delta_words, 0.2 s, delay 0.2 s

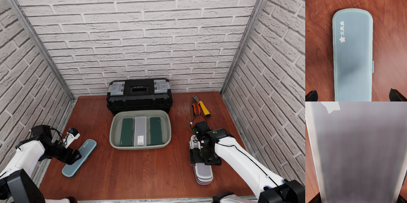R 216 726 271, 3 100 3, 100 -3 -5, 74. L -433 730 324, 15 94 31, 90 0 -43, 87. Camera 822, -2 73 68, 100 3 0

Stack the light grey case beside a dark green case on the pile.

R right 9 down 19 near 6 tipnear 1 ccw 5 tipleft 1 close 22 L right 0 open 1
